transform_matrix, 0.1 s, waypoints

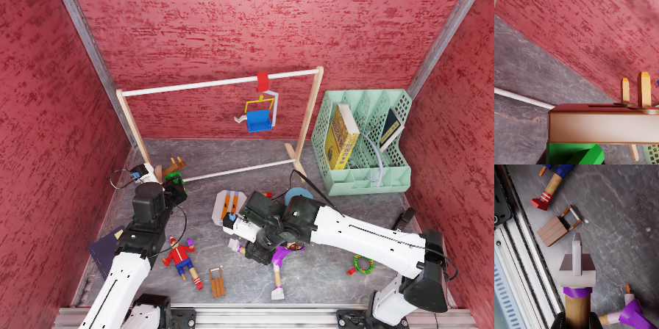R 144 50 194, 0 39 -92, 92 -37 -15, 15. L 331 274 260, 95 -7 -32, 15 -78 61, 24. Camera -119 73 890, 63 -1 -77, 0 -100 2
right matrix: 0.400 0.917 0.004 0.144 0.843 -0.369 0.390 0.050 0.359 -0.153 -0.921 0.194; gripper: 0.015
left matrix: 0.289 0.145 0.946 0.331 0.622 -0.780 -0.071 0.274 0.727 0.609 -0.316 0.260; gripper: 0.024

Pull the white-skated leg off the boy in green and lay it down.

right matrix: 0.395 0.918 0.025 0.166 0.844 -0.374 0.386 0.057 0.363 -0.131 -0.922 0.157; gripper: 0.000
left matrix: 0.291 0.140 0.946 0.331 0.623 -0.779 -0.076 0.274 0.726 0.611 -0.314 0.261; gripper: 0.000
